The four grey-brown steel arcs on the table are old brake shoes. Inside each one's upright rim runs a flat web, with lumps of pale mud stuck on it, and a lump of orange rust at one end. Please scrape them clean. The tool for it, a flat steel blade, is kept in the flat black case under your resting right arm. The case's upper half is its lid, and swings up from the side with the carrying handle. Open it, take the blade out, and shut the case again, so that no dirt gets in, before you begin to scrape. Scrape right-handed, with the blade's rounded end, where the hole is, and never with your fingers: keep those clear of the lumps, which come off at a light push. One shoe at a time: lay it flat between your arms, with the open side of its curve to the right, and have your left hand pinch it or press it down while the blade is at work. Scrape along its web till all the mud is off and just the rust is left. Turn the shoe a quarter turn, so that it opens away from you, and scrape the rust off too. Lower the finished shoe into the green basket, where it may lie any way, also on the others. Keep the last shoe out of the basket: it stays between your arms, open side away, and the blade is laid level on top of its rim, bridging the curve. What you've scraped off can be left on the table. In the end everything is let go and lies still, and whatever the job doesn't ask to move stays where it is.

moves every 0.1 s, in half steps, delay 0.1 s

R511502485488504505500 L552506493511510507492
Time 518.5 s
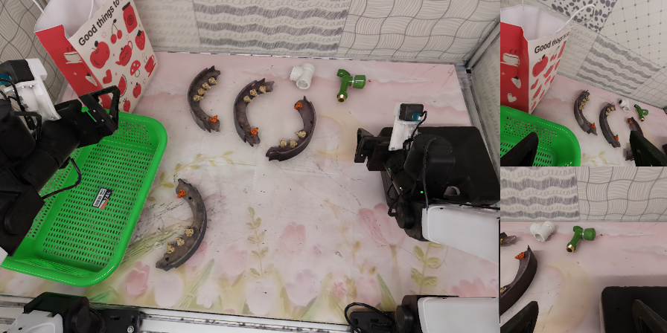C563 R564652347496538592600504502089 L426611338520528594590457493090

R521504470477508510500 L603512486519518512492
R540502454466528523495 L650526476524532516487
R549500445461544534495 L656526473526534516491
R554508437454560544490 L653524478526532516486
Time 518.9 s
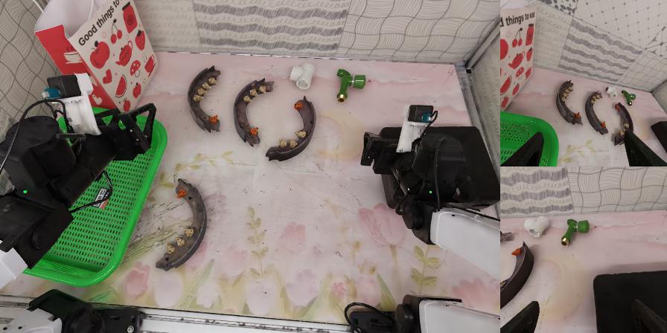C563 R567652343499545589600507498088 L442616335532527591590460480079

R561520424447572551492 L655524478525534514491
R561524418443576554489 L658526473525536514487
R558522414443578554492 L658530471525536514491
R554518415443576554489 L662534469523538514487
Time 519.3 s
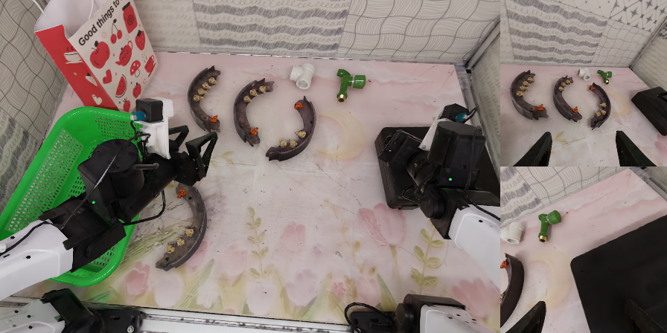C563 R576650335512564576588528462073 L473627328553526581584471454060

R550512413445574553492 L664534469521540514491
R548510413445574553489 L666524470523542512487
R542514414443572554492 L672514470523544510491
R536516414443570556489 L674520466523546510487
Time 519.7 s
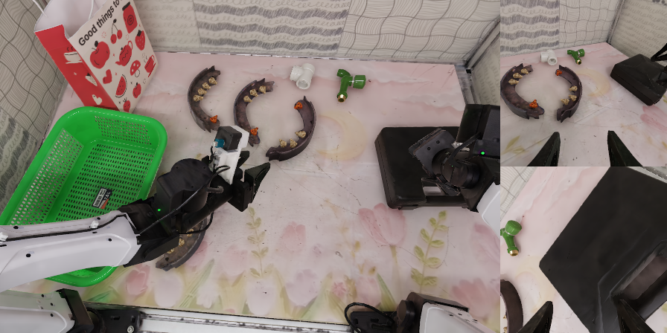C563 R585648327518583554559535427059 L499640322567532567574483435044

R534510414443568558492 L675532460519548512491
R535506422449566555489 L673540458517548514487
R536502432454562550493 L671544456515548515491
R530516451467548537494 L659546465513542511489
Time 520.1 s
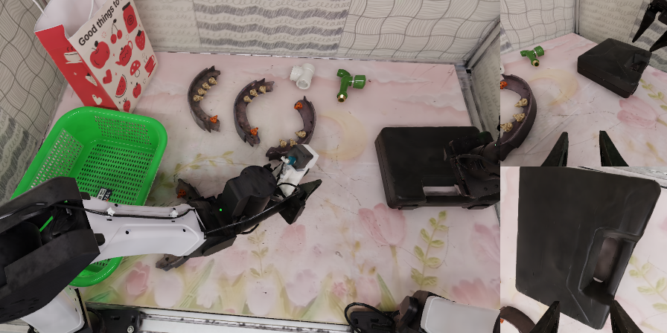C563 R595648319510596528521526406045 L527648316578534552557493418028

R525528468476534526500 L646552474511536511493
R510538479485518515500 L616564493509524507500
R503540488491508509500 L595572507505514506500
R495526488494502505500 L578578517502508504500
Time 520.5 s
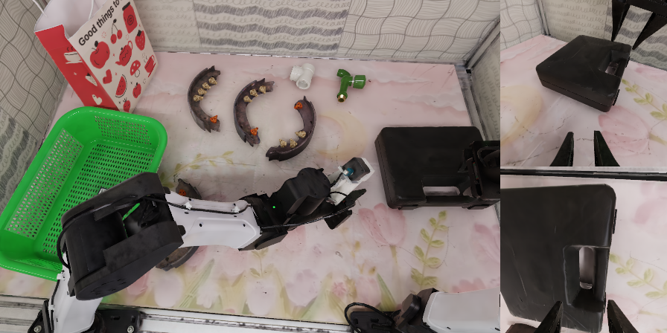C563 R601653315502598517501517402041 L550656315584534541544498410019

R491518485492502505500 L572578521
R493510487492502505500 L549552511
R495508488492502505500 L526528502
R495508488492500505500 L512508495
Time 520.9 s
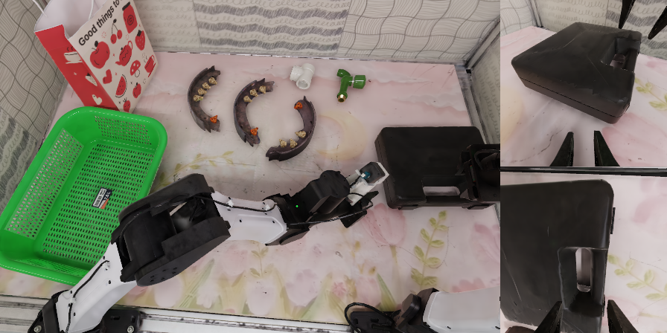C563 R600655315502599517501517401041 L559667318584535540544499410019

R495506488492500505500 L510498495
R495506488494500505500 L510496495
R495504490494502505500 L508500495
R497502492 L506504495
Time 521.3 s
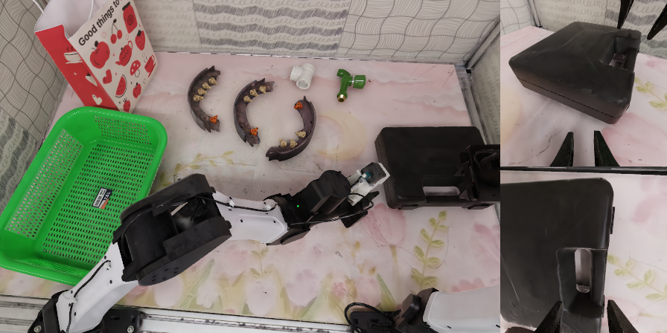C563 R600655315501599516501516401041 L560667318585535540543499410019

R497502492 L504506496
R497498494 L502508496
L502504498
hold
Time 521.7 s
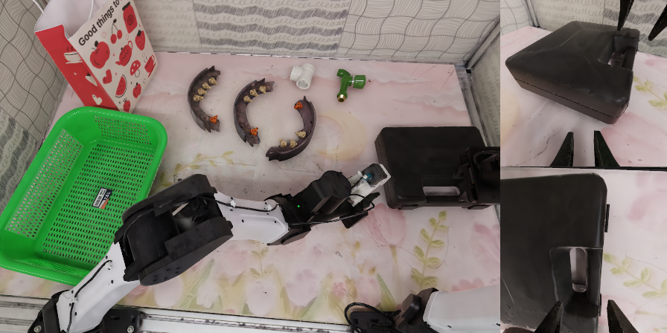C563 R600656314499599514500514401041 L560668318585536539542500409019

R502496502
R502496504 L502496502
R502496504
R502496504
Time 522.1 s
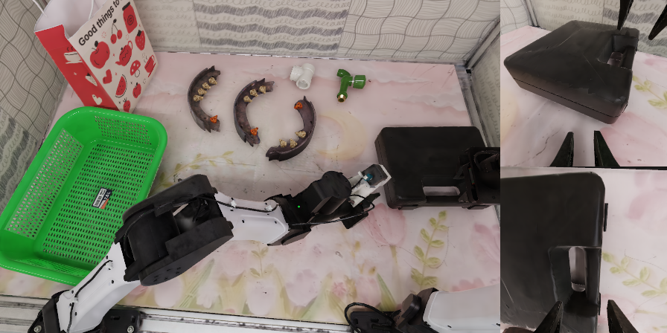C563 R600656313499599514500514401041 L560668318585536539542500409019

hold
hold
hold
hold
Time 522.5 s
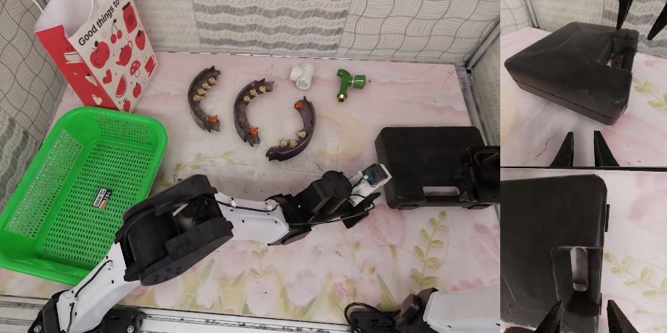C563 R600655314499599514500514401041 L560667318585535539542500409019

R488520503508500497500 L506510499500498500493
R478536506512500497500 L512518499500498500493
R478536506512498497500 L512518497
R483532508510498499500 L510520497
R491526511510498497500 L508514499
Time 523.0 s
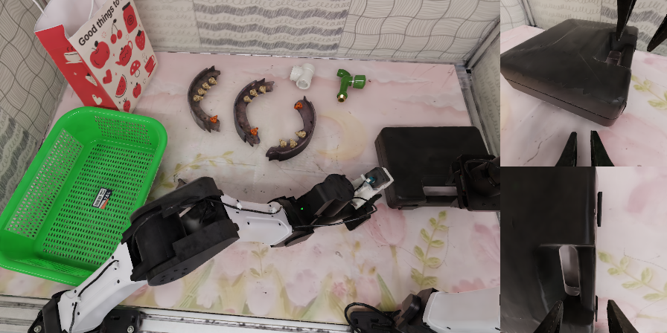C563 R597660312499599515499515401041 L562670317585536538541500409013

R488528505506498497500 L510510503
R488524501 L507508505
R490520503 L504508504498496500488
R494520501 L504508504498496500488
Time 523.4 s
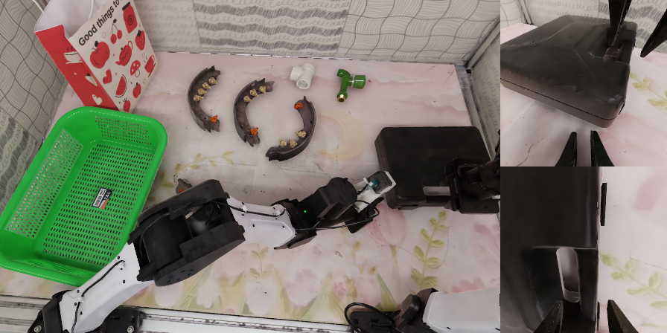C563 R596664312499599516499516401041 L564672316586535537540500408008

R494522499 L504508504
R494524499500496500500 L504510502
R494524499 L504514502
R494524499 L502512502
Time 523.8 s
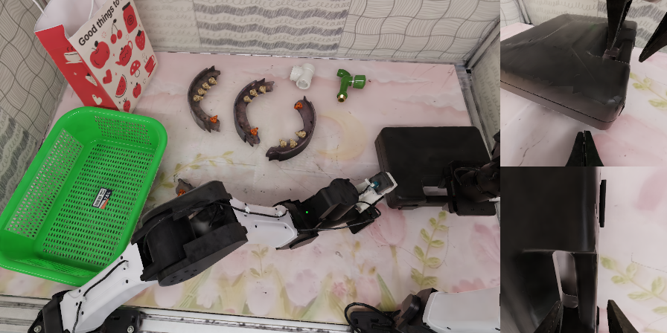C563 R596666312499599517499517401041 L565673316586535537540500408000

R492524497 L500506504
R492520497 L499502506
R492516497 L499500506
R492514497 L499500506
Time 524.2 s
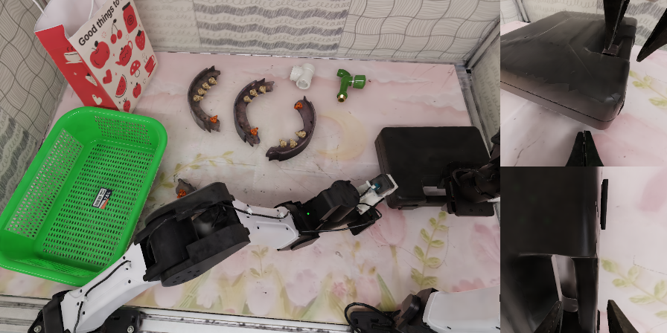C563 R596667312500598517499517402041 L566674316586536537540500408000

R491514495 L497504506
R494512497 L496504504
R496508498 L496504502
hold
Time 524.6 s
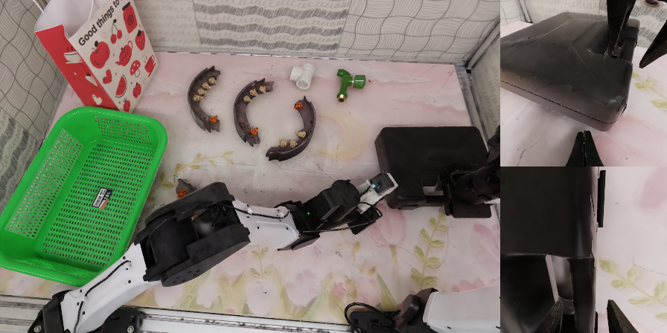C563 R596668312499599517499517401041 L566674316585535538541500409000

hold
hold
hold
hold
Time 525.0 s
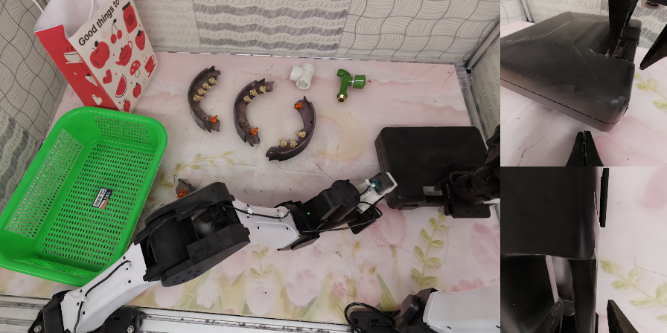C563 R596669312499599517500517401041 L565674317585535539542499409000

R500500498500500500460 L502506500498500502500
R500500500500500500460 L506508501
R500500498500500500481 L512510503498500504500
R500500498500502500480 L516510504
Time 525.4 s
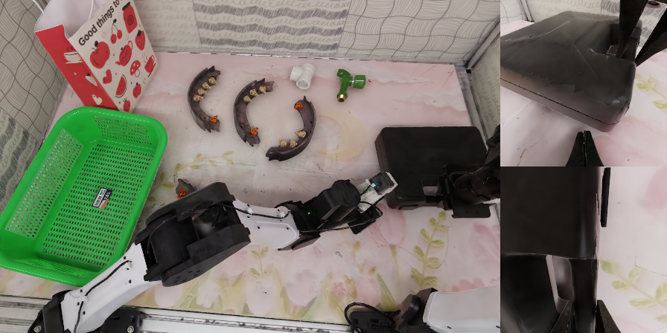C563 R595669312499599517500517401020 L566674317585536539542499409000

R500500498500502500480 L516508504
L516504504
L516502504
L516500504500500500500
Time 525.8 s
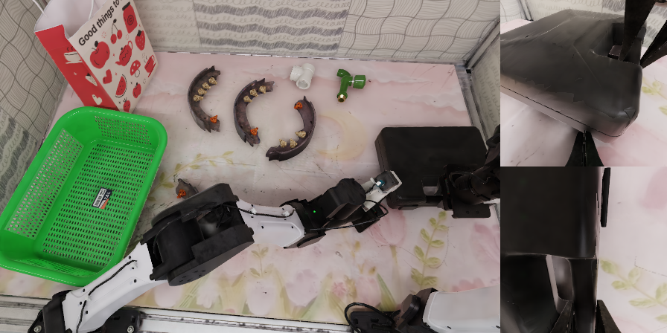C563 R596669312499599517500517401020 L568675318584537540543499410000

L518494500
L516490497
L514490495502504496500
L513490493502506496500
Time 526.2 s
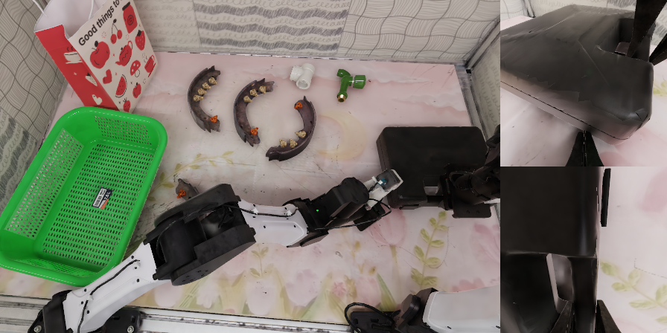C563 R596669312500599517500517401020 L569676319583538541544500410000

L513490493502506496500
L513490493502506496500
L513490493502506496500
L513490493502506496500
L513490493502506496500
R471498493496498516490 L518496496502506496500
R444498485493496531490 L522502498500506496500
R441484475479498532490 L522504498500506496500
R437472468465496533490 L518506494500506496500
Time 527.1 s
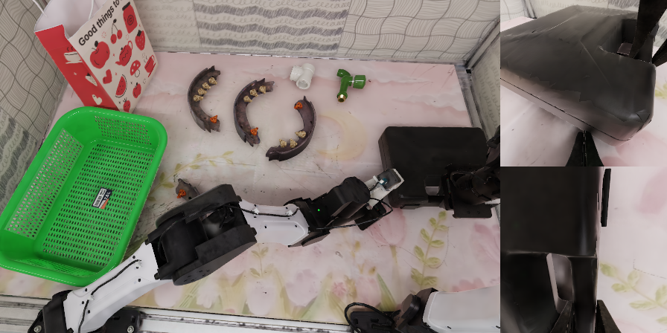C563 R597669312501599517498517401020 L570676320583537542545500411000

R435452468453496533490 L515504491500508498500
R434442464447496531490 L513504489500508498500
R435436468443496531490 L513504487500508498500
R433434470442498529490 L513504487498508498500
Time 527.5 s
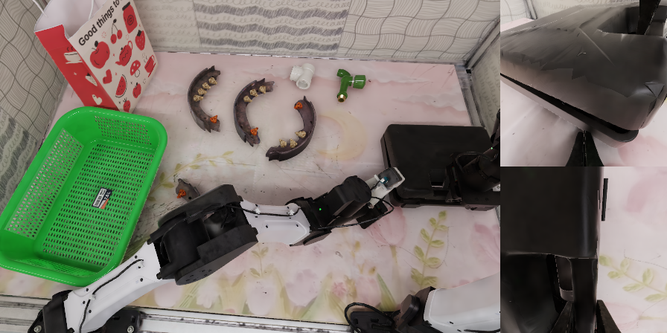C563 R597662313500600502496502400020 L570676321583537543546501411000

R436438482448498529490 L513504487498508498500
R439442490454498528490 L513504485498510498500
R445460495468496525490 L513502485500510498500
R452478498482494520490 L511498485500510496500
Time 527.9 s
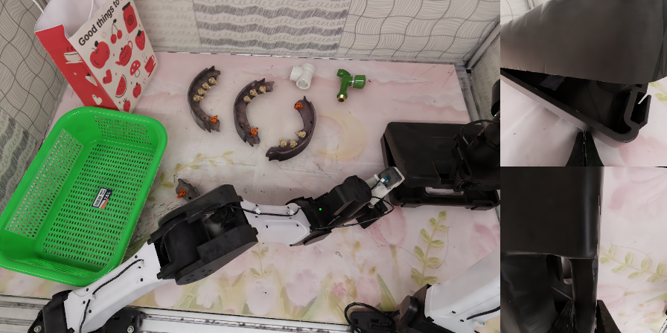C563 R597654316499599484496484401020 L570676321582536543546501411000

R472490497491492509490 L494484476493508495500
R490494497492490499490 L475468470487506491500
R491494495492490497490 L467462469458494482500
R495494494492492497490 L465456473429480472500
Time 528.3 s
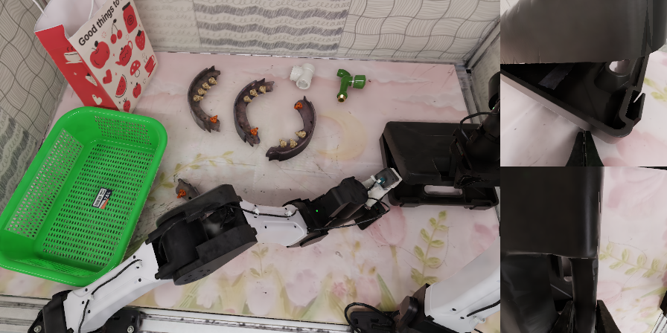C563 R597653316499598481497481402020 L568676320583536542546497412000

R495494492494494499490 L480448484404466461500
R495494492494494501490 L487442491387456452500
R495494492494494501490 L491440495381452447500
R495494492494494501490 L494436497378450445500
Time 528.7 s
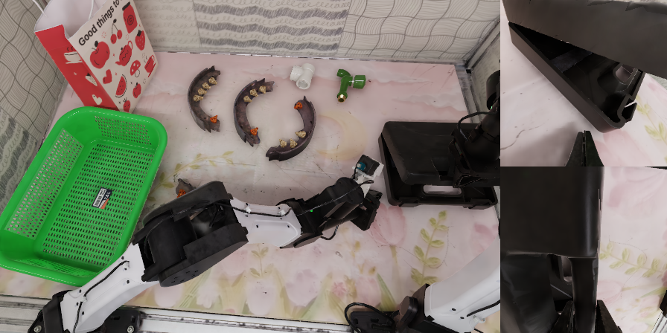C563 R596653317499598481497481402020 L565674318582540541556454432000

R495494492494494501490 L494430501397458451500
R495494492494494501490 L494422505418466457500
R495494492494496501490 L496428504447478471500
R497496492494496503490 L497434506470488479500
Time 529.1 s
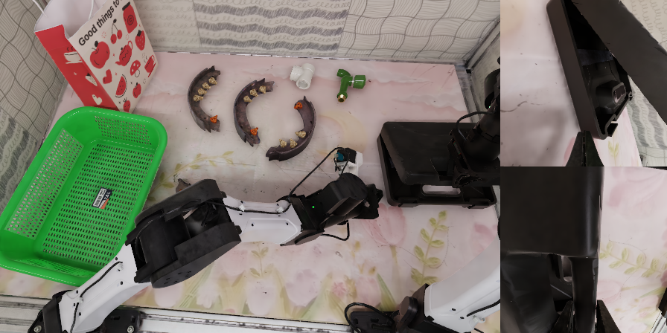C563 R596653317500598481498481402020 L564671317582542540554421472000

R501498494 L497442506487496487500
R501498494 L497448506493498491500
R501500494 L499448506497500492500
R499500494 L499448506499500492500
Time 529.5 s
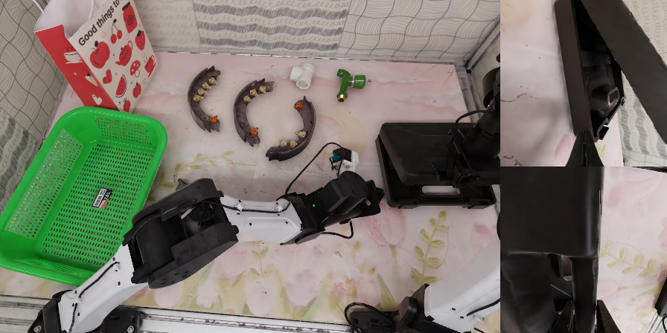C563 R596652316500598479500479402020 L564669317582542539551415486000

R500500496 L499450506501502494500
R500502496 L500466504
L498490502
L496512502
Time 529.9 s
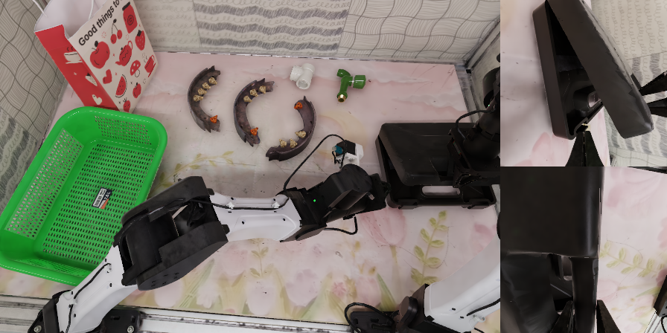C563 R596652316500598479501479402020 L565661317584538538547413485000

L496518502
L496516502
L498514500
L498514498
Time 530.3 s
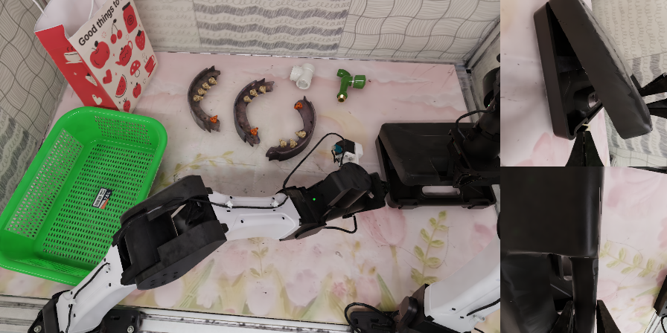C563 R596652316500598479501479402020 L565661317584539538547413486000

L498512498
L500512498
L500510498
L500510500
L500510500
L500510498
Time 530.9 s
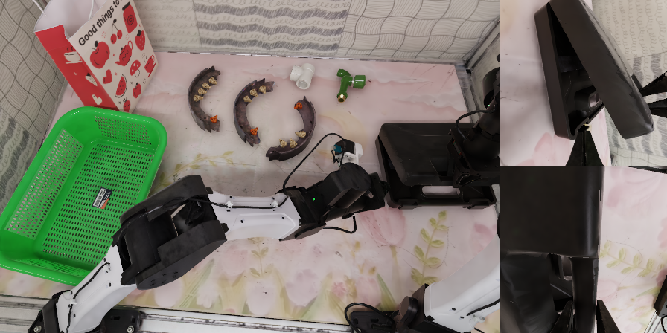C563 R596652316500598479501479402020 L565661317584539538547413485000

L500510500
L500508500
L500508500
L500508500
L500508500
L500506500
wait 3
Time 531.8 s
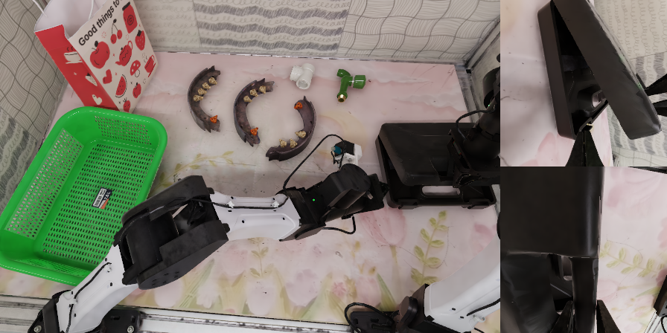C563 R596652316500598479501479402020 L565662317583540538548414485000

hold
L517506506500500502500
L532516515498500504500
L546518522
L550516523500500502500
L544516522500500498500
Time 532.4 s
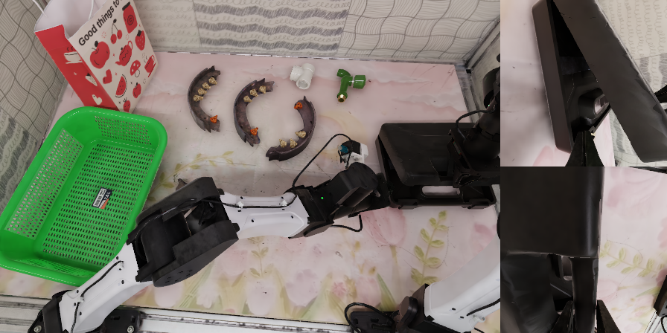C563 R596652316500598479501479402020 L570665319583541538549414485000

L542514520502500496500
L525522514
L513526509
R500500496498502500514 L503520506
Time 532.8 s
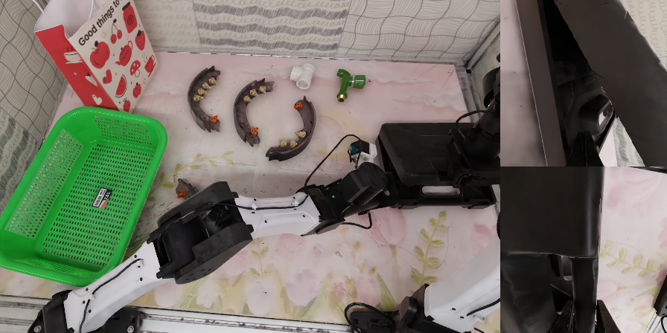C563 R596652316500598479501479402020 L575669322584539538547413485000

R497498494498502500512 L498526502
R495486490496502500510 L496526502
R500468502500504498500 L494528501499498506500
R501440516506504497500 L494528497497498506500
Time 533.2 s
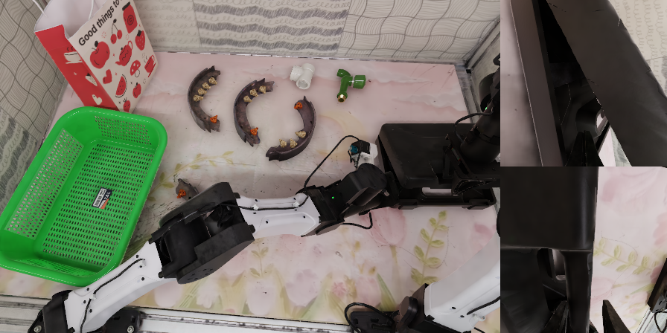C563 R594653314497597474502474403032 L576669322585536539545412484000

R505420528512504495500 L493528493497498506500
R507418550537504492507 L495528490497500506500
R511428571563504490507 L493528491497500506500
R507434574587504488515 L491528495497498508500
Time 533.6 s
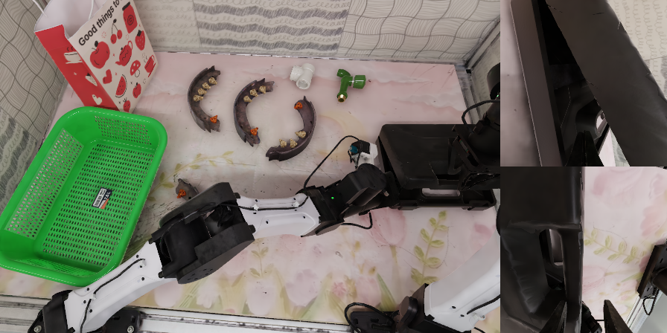C563 R592646314493596473504473404036 L576669322585536539545412483000

R507426580607504486512 L491530495497498508500
R505432572615506485519 L491530495497498508500
R505436572619506485514 L492530497497498508500
R498446564617506485521 L492528497497498508500
